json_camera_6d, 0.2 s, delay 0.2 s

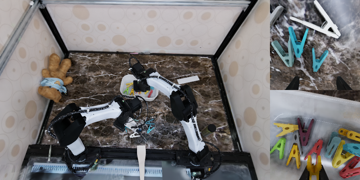R 31 -4 1052, -12 28 95, 99 0 12, 16. L -61 196 932, -1 50 87, -55 72 -42, 57. Camera 961, 0 -50 -87
{"right": {"position": [0.031, -0.004, 1.052], "rotation": [-0.038, -0.960, 0.278, 0.992, -0.003, 0.124], "gripper": 0.016}, "left": {"position": [-0.061, 0.196, 0.932], "rotation": [0.833, 0.485, -0.266, -0.553, 0.720, -0.420], "gripper": 0.057}}

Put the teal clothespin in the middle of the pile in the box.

{"right": {"position": [0.034, -0.021, 1.020], "rotation": [-0.042, -0.965, 0.258, 0.990, -0.005, 0.142], "gripper": 0.036}, "left": {"position": [-0.057, 0.214, 0.967], "rotation": [0.822, 0.493, -0.287, -0.570, 0.715, -0.406], "gripper": 0.058}}
